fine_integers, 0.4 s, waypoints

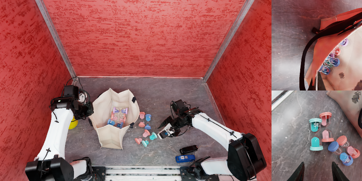R 207 -114 111, -4 57 -82, 75 56 35, 48. L 278 294 206, 41 -24 -88, 20 -92 34, 2. Camera -120 58 888, 63 -2 -77, 0 -100 2
20692,-11431,11092,-11293,-25149,-7620,4774,27799,29438,20602,27566,3826,5454,222

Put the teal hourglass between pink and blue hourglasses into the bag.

19758,-7392,4978,-10516,-25172,-8189,4880,27812,29449,20599,27585,3811,5468,0
